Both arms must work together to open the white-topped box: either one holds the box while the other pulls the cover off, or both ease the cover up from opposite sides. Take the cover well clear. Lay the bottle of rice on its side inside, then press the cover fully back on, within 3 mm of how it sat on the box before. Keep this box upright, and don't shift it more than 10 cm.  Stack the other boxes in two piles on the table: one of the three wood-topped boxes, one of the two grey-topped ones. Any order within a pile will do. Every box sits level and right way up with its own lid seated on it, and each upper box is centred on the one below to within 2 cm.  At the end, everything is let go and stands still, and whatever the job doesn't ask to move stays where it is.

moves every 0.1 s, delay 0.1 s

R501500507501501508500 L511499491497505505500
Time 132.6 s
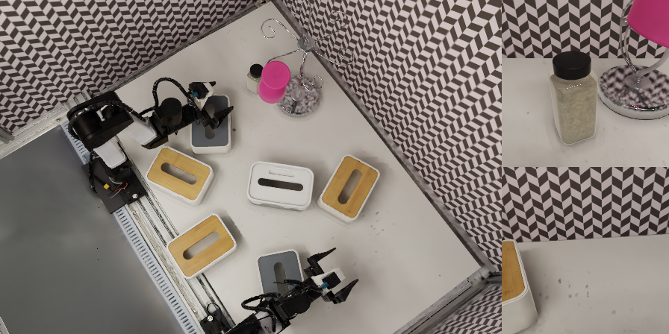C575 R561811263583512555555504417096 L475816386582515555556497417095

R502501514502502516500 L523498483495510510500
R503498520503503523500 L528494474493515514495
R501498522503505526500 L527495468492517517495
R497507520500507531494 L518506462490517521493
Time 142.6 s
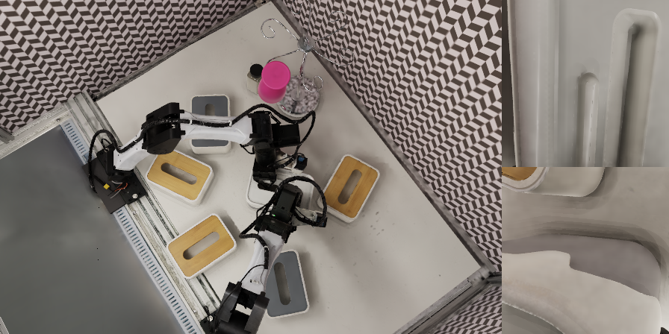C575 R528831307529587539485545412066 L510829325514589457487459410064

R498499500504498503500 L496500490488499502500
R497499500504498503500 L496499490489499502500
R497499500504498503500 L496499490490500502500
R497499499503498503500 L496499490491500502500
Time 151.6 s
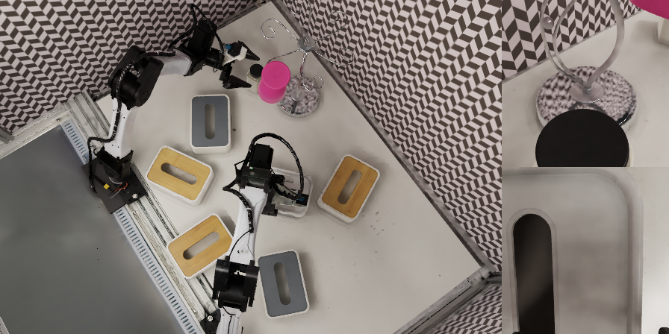C575 R515820308533594496477504403069 L498822409594521473473497404093

R501516496495502501500 L504526499499498502500
R501516496495502501500 L505528499499498503500
R501517495495502501500 L505528499499498503500
R501517495495502501500 L504527499498498503500
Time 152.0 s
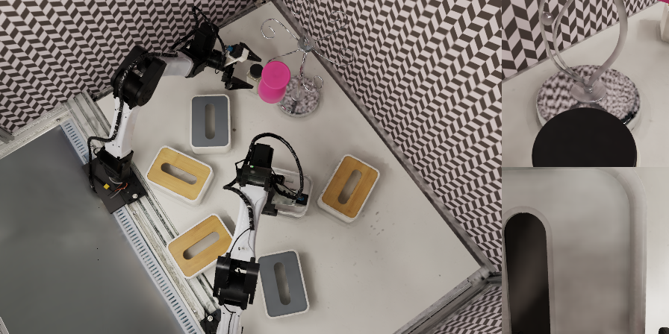C575 R515822308532594495477502403069 L500824408594521473473498404093

R501514496495502501500 L503524500499498502500
R501513496496502501500 L501520500
R501512496496502501500 L500518501
R501510495496502501500 L500518500499498502500
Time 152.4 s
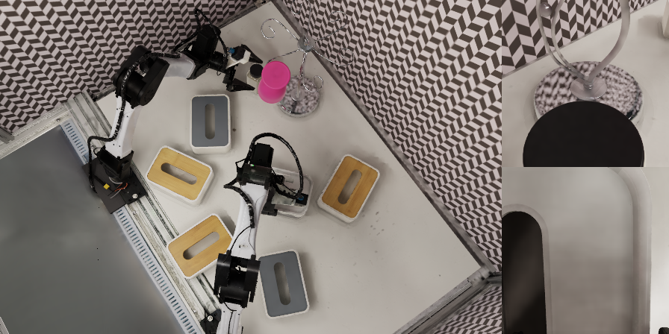C575 R515824308532594493477501403069 L501826408594521473473498404093

R501510495496502501500 L500519500498498503500
R501510495496502501500 L499519500498498503500
R501509496497501501500 L499518499498499503460
R500505497 L499512499499499502460
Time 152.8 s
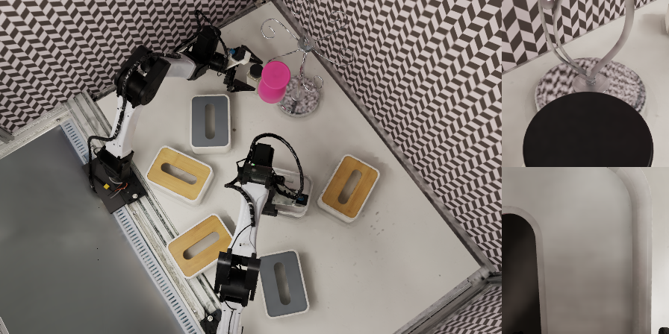C575 R516825308532594491476499403069 L501828408594522474474497403084

R500502498 L500505500500500500460
R499501498 L500502500500500500460
R499501498 L500502500500500500460
R499501498 L500502500500500500460
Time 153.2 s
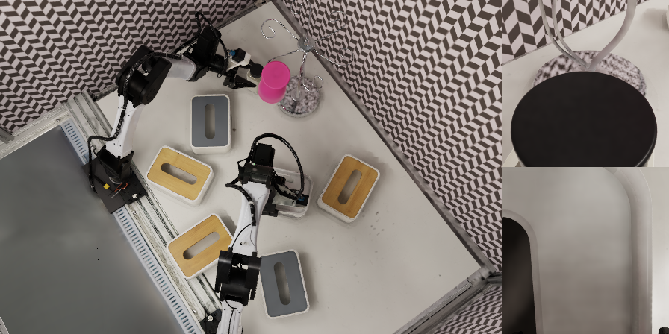C575 R516826308531594490475498403069 L500830408594522475475496403057

R499501498
R499501498
R499501498
hold
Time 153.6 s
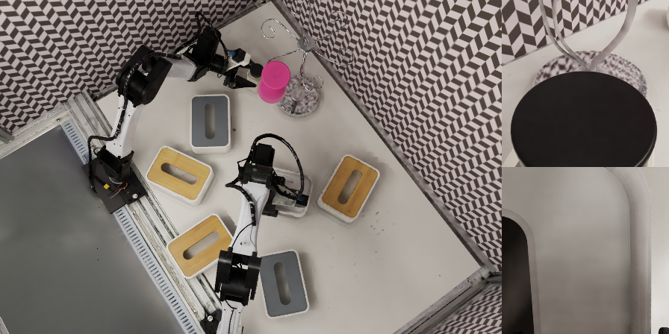C575 R516826307531595490475498403069 L501830408594522475475496403057

hold
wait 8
R500499500500500500495
R500499500500500500495
R500499500500500500494
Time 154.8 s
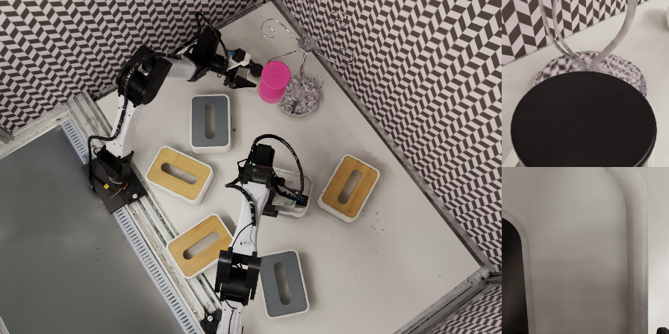C575 R516827307531595490475497403066 L501830408594522475475496403057

R500499500500500500494
R500499500500500500494
R500499501500500500494
R500499501500500500494
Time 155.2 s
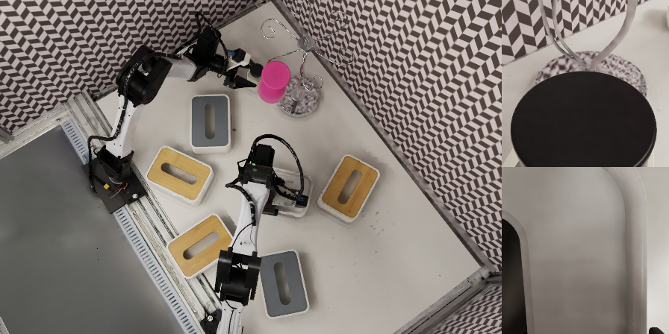C575 R516827307531594489475497403059 L501830408594522475475496403057

R500499501501500500494
R501499502501500500494
R501499502501500500494
R500499502501500500494
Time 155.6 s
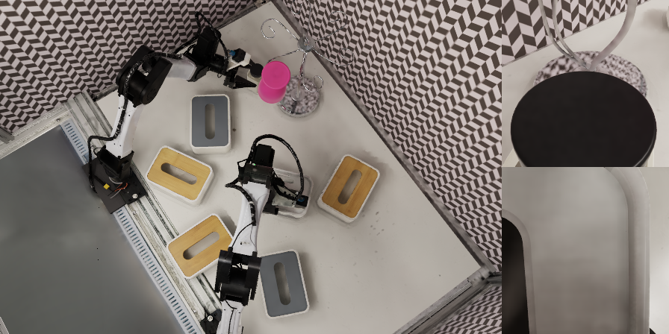C575 R516827307531594489475497403052 L501830408594522475475496403057

R501499502501500500494
R501499502501500500495
R501499502501500500495
R500495501501500500507
